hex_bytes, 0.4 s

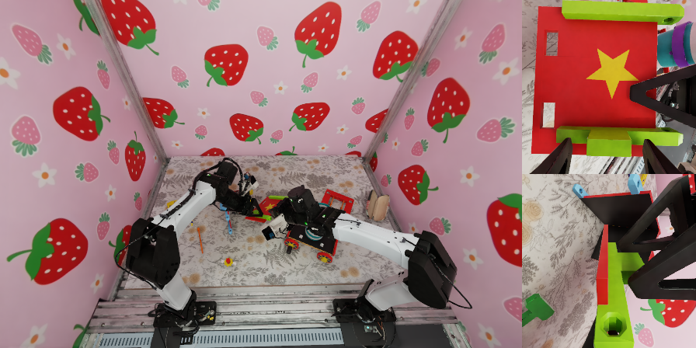R 51 691 429, -61 61 50, -45 -79 41, 5. L -15 687 420, 69 72 -2, 63 -62 -47, 60. Camera 863, 1 74 67, 100 -1 0

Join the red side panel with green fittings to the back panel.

8008008008008007F8FFF7FF7F16EE80A80F7F25ED
